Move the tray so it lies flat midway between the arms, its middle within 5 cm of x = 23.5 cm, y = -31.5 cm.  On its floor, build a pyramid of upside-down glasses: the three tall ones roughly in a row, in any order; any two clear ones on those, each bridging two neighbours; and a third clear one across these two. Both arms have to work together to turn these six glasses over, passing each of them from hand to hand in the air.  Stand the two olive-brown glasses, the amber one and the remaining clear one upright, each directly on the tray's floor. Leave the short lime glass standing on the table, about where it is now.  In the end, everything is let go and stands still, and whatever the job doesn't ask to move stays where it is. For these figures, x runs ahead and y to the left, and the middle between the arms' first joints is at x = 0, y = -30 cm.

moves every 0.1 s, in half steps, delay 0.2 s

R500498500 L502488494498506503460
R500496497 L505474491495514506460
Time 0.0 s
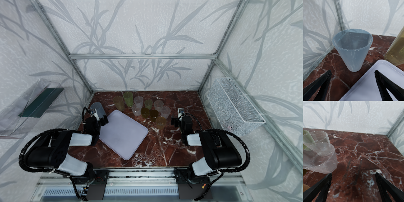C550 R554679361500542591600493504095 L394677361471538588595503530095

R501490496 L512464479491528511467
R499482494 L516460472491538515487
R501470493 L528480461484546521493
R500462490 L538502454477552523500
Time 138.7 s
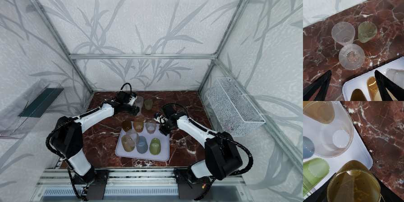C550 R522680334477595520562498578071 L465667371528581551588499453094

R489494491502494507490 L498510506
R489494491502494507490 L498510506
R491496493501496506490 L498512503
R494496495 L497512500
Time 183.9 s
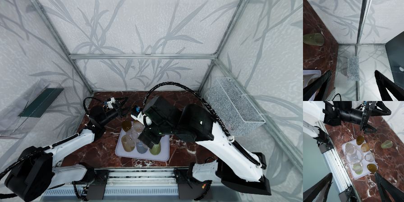C550 R492609301450581530549499587094 L464629356572499569499400500094

hold
hold
hold
hold
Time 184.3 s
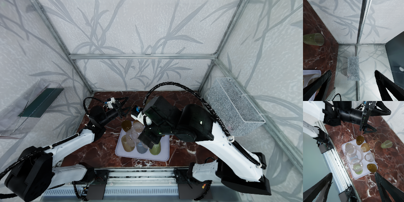C550 R492609301450581530550499587094 L464629356572499569499400500094

hold
hold
hold
hold
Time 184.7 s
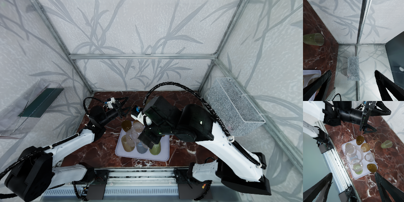C550 R492609301450581530550499587094 L464629356572499569499400500094

hold
hold
hold
hold
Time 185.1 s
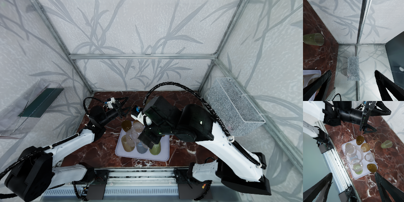C550 R492609301450581530550499587094 L464629356572499569499400500094

done
